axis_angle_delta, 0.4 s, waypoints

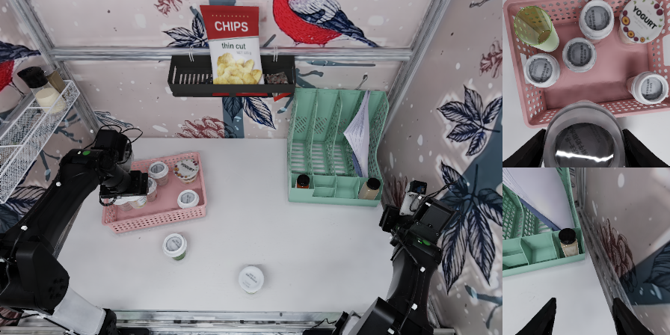R 301 -478 187, 77 -24 -59, -30 -95 -1, 54. L 365 288 191, 34 3 -94, 8 -100 0, 73. Camera -110 -65 877, 64 0 -77, 1 -100 0

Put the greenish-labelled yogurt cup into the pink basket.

right gripper: 5.4
left position: 2.7 2.6 -5.8; rotation: 0.00 -0.95 0.30 3.4; gripper: 6.9
